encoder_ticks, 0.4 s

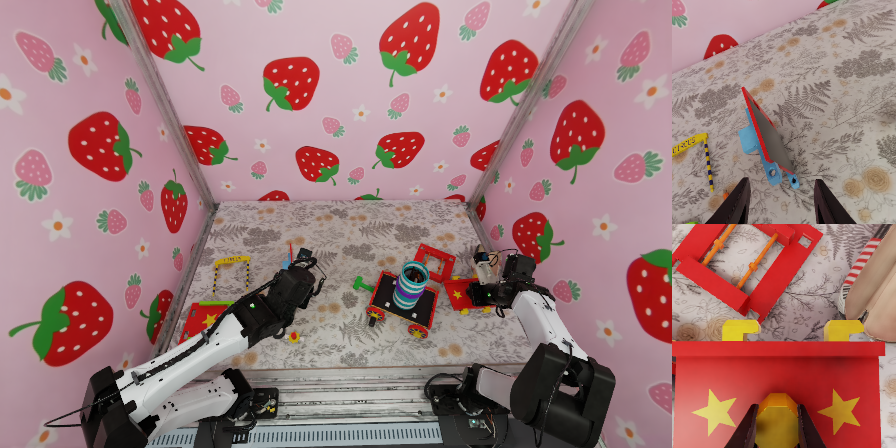R joints -23 68 42 -36 -13 -26, 268 -381 95, 51 4 -86, 7 -100 0, 26. L joints -48 58 46 -30 -35 -8, 265 157 202, 83 -7 -56, -26 -93 -27, 42. Camera -132 66 863, 67 -2 -74, -2 -100 1
1783,2825,2523,1638,1896,1756,26,1501,2712,2571,1709,1655,1952,42

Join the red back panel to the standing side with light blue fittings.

1917,2867,2628,1607,1940,1848,0,1498,2680,2516,1800,1702,2112,37
